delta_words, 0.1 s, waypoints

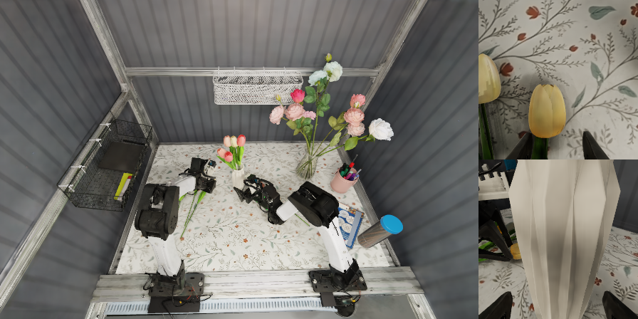R 13 815 519, -70 12 70, 71 0 71, 79. L -148 851 536, 23 86 46, 90 -2 -43, 43. Camera 887, 0 77 64, 100 0 0

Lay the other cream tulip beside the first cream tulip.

R right 16 up 32 near 24 tipaway 1 open 1 L right 31 up 30 near 4 tipaway 16 cw 8 tipright 9 open 21
